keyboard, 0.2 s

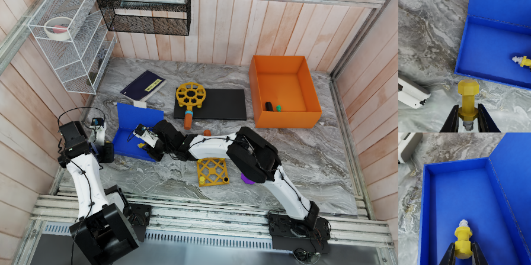R -199 858 458, -76 58 30, 37 0 93, 19. L -323 793 402, 0 85 52, 100 0 1, 18. Camera 894, 1 85 52, 100 -1 0

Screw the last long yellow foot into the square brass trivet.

R> f1 x11 L> x5
